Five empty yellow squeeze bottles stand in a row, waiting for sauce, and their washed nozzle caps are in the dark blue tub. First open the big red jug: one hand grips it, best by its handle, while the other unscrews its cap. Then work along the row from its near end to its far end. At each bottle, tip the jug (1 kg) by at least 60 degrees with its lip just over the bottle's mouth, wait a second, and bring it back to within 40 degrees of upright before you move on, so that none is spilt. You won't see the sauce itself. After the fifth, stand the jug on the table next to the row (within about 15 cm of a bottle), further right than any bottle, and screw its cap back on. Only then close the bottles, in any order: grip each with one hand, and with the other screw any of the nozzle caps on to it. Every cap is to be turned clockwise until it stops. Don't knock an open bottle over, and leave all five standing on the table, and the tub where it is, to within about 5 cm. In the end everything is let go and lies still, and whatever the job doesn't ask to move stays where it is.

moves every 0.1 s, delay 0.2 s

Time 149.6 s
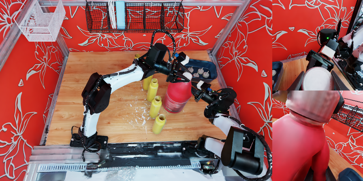C559 R570664361427501569563462568015 L563643355593514466466497406046

R492499497501490499490 L490505489501531498500
R490500495501490499490 L488506487500523497500
R488500493502489498490 L486507485500516497500
R488500492502490498490 L485507486499509498500
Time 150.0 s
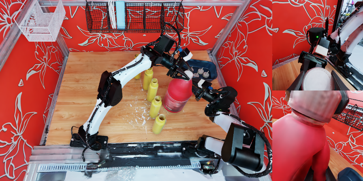C559 R571664362427501568563464568015 L565643357581516443443496418047

R490499494501492499490 L489506491498506499500
R492499496499494500490 L491505494497505499500
R494499497499495501490 L494504496496504499500
R494500498498495501490 L495504497496504499500
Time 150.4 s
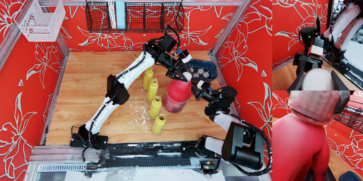C559 R569664361424501565559460570015 L563643354577517438437500422047

R495500498498496501490 L496504498495503499500
R496500498498497501490 L497504499496503500500
R497500498498498501490 L499504498496502501500
R498501499 L500504499497501502500
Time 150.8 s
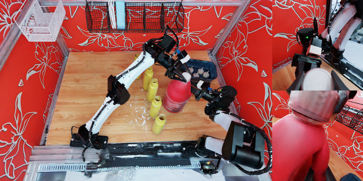C559 R569664361422501563557459572015 L562643354575514436435501424047

R498501499 L500504499498500503500
L501504499498500503500
L501504499498500503500
L501504500498499503500
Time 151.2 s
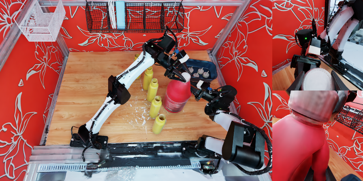C559 R568663361422501562557460572015 L561643354575513435434502425047

L501504500498499503500
L501504501499499503500
L501504501499499503500
L501504501499499503529
L501504501499499503529
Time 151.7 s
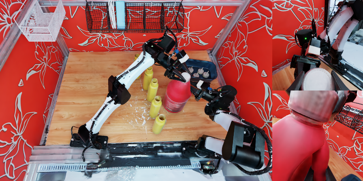C559 R568663361421501562556460572015 L561643354575512435434501425047

L501501502501499500517
L500490501505500496500
L499483499507500493500
L499483499506501493500
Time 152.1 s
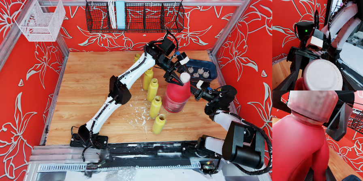C559 R568663361421501561556460573015 L561648354574515435435490424075

R501504499498500501490 L494481505507499493500
R501507499497500501490 L489479511507497493500
R502507497496499501514 L480477519507494493500
R503507496496499501511 L471474528507490492500
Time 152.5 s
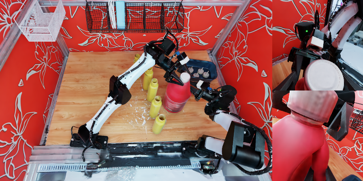C559 R568663361421501561556460573015 L562648355575515435435492424075

R505506495497498501509 L465472532506488492500
R510503491499498501511 L463474531506488492500
R515502488500498501512 L465474530508488489500
R517501485501497500507 L470472532511489487500
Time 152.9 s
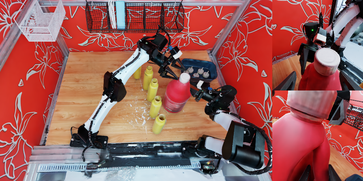C559 R568664360420502560555464575028 L553646363580515442443492418075

R514499488503499499500 L480476527510493488500
R517497488504502498507 L478483526507493491500
R521495488506506497507 L473488524504493493500
R525494486507508496500 L465488524503492493500
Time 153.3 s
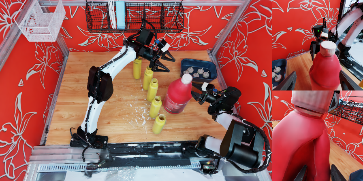C559 R572666355417502556553473580039 L543642374588512455454502411075

R522495491507509495500 L470482519504494493500
R520497499507512495512 L470480518505494493500
R519499503506514494512 L470481518505494493500
R521500505505517494506 L465486520504493494500
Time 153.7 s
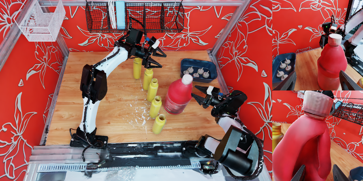C559 R575665350417500556554473580045 L534644381593510463463502407075

R521496507506516493500 L470486517504495495500
R524499513503517493500 L469486518504494495500
R527503520500519494500 L469488516504494495500
R531503525498521493500 L465490518504493495500
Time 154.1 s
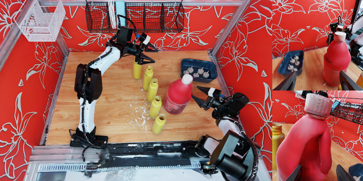C559 R577665348419501559557475578054 L524644390596507473473503404075

R530499524501519492500 L471487515505495496500
R531500526500519490500 L470488516505494496500
R532502528498519490500 L469492514505494496500
R533502530497519489500 L464496517505493496500
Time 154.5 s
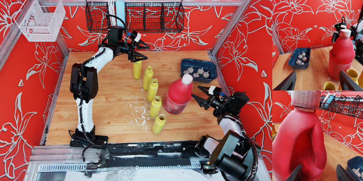C559 R579667351423504564562482576054 L515645396598506481481503402075

R530501526499517488500 L470494514505495497500
R529504527497517487500 L471496513506495497500
R529506530494517486500 L472503512505495497500
R531507534492517485500 L468511514504494498500
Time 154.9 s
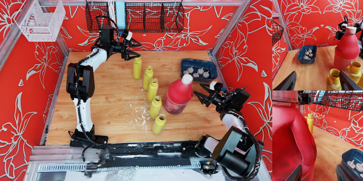C559 R583668356428510569568488572054 L505647402599504490490504401075

R529506529495515486500 L473507511504495498500
R529508527494515485500 L475512512505495498500
R528509528493515485500 L478522510503496498500
R530508532491515484500 L477531511502496499500
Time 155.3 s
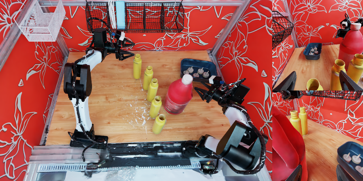C559 R586670363433520572572494569054 L496650406600503498498506400075

R529505527495513484500 L481526511502497499500
R530507526494513484500 L484532511502496499500
R530508526493513483500 L487538508502497499500
R530508530491513483500 L487546508501496499500
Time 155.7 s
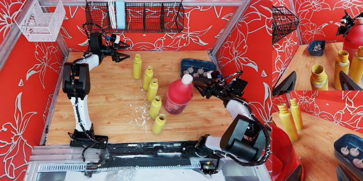C559 R588674370438533571576500565054 L489658409600502504504507400075

R529504525494512484500 L489536508501496499500
R530505524494512484500 L491535506501496499500
R531507524492512484500 L494535505503496499500
R532507529490513483500 L496542504502496499500
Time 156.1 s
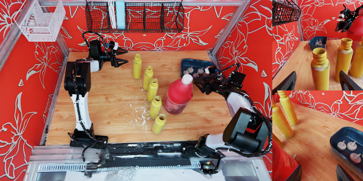C559 R590676375443544569578503563054 L487670410600502506506505400075

R530504524493511484500 L496535504501496499500
R531505522493512484500 L498535502500496499500
R532507522491512485500 L500534501501495498500
R532508527489512484500 L501541499500495497500
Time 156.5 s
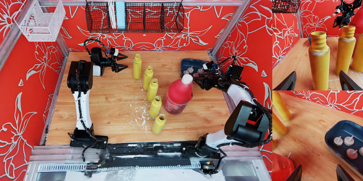C559 R592678381448555566581506559054 L486681410600501507507504400075

R530504522493511485500 L502535499499496498500
R531506523491512485500 L508532499498497498500
R533508525488512484500 L514527499498498499500
R533507526490511484500 L515525499498498499500
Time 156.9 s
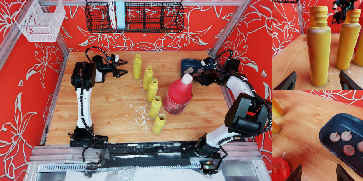C559 R594682387455567559584509554054 L486694409599499510510500401075

R535510527487512483500 L511520500
R536513526484514482500 L504510502
R537515531481514481500 L500503504
R537518530480515481500 L499503504
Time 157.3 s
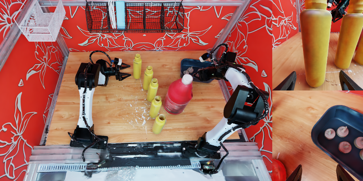C559 R596685394462577552587511548054 L491699407600499509509497400075

R537520524479515481500 L499504503
R537519518480515481500 L499504503
R535515511484512482500 L499504503
R533513506486511483500 L499504502
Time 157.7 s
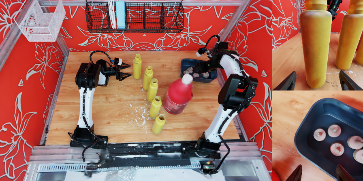C559 R600691406475590535593512536054 L491699408599499510510498401075

R532511504488509484500 L500502501
R532509506490508485500
R530509505492507486500
R529507504494506487500
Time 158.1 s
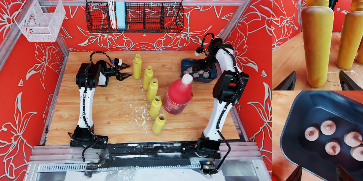C559 R602695409482595525595510529054 L491700408599499511511498401075

R528507503494505487500
R528506505495505486500
R527507505495505486500
R526506503496504487500
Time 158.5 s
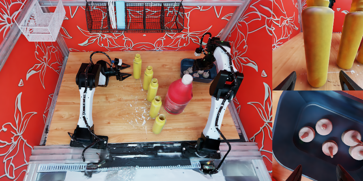C559 R604698411487598518597509523054 L491700408599499511511498401075

R526504502498503488500
R526501501500502489500
R526500502501501489500
R526499504502501490500
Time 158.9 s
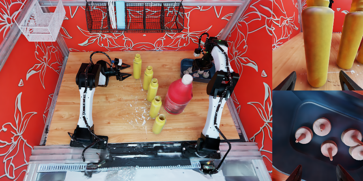C559 R604700411490599513598507521054 L491700408599499511511498401075

R526499504502501490500
R523499504502501491500
R519499505502500492500
R516499505502500494500
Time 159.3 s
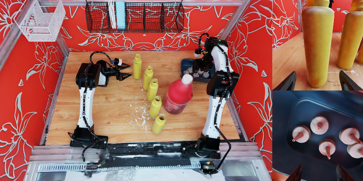C559 R605700410494599513598504520054 L491700408599499511511498401075

R511500504502500496500
R506501501
R501502500
R498502499
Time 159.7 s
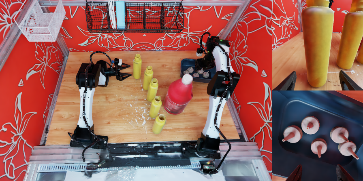C559 R609699411498599514598499520054 L491700408599499511511498401075

R497502498
R497501498
R498501498
R498500498
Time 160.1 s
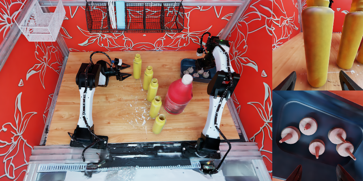C559 R610699412499599515598498520054 L491700408599499511511498401075

R498500499
R499499500
R499497501
R499496501
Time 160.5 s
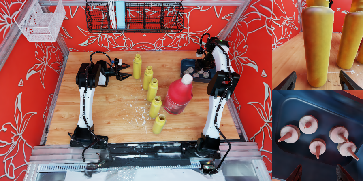C559 R610701411499599513598498520054 L491700408599499511511498401075

R499497501
R498508503499499501500 L510500505498502500500
R498520504498499501500 L521500510495503499500
R498532505497499501500 L530500512496502499500
R498542505496499502500 L539503508496501499500
R498542503496499502500 L534505504497500499500
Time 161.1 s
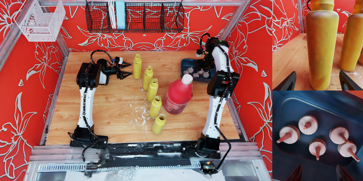C559 R610703412499599513598498520054 L495698411600498509509499400075

R498537503497499502500 L526504504
R497527503 L515504504498499499500
R498519504 L510503504
R498514502 L504503504500499500500
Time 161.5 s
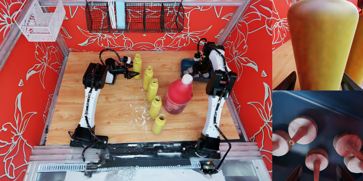C559 R610713412498599510598500520054 L506699410600497505505497400075

R497512501 L502502502
R497512499 L500502502
R497511499 L500502502
R497511498498500501495 L500502502501499500495
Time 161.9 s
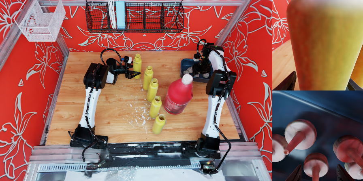C559 R610713413499599512598499520054 L506699411600497506506497400075

R497511498498500501495 L500502502501499500495
R497509498498500501491 L500501502501499500491
R498506499499500501491 L500501502501499500491
R498503499499500501491 L500502502500499500491
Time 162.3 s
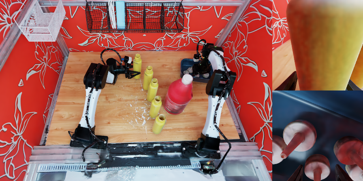C559 R610715413498599511598499520048 L506699411600497506506497400070

R498500500500500500491 L500501501500500500491
R499500500500500500495 L500501501500500500491
R499500500500500500495 L500501500500500500491
R499500500500500500495 L500501500499500500491
